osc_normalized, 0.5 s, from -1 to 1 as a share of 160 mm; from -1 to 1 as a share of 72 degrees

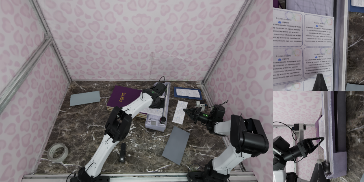R 365 -255 128, 59 79 -18, -10 -15 -98, 1. L 433 -104 83, 31 -36 -88, -26 -92 29, 0. Camera -112 101 889, 65 -5 -76, -5 -100 3

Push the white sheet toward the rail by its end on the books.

[-0.656, 0.182, -0.069, -0.301, 0.130, 0.028, 1.00, 0.292, 0.502, 0.066, 0.169, -0.096, -0.012, 0.22]
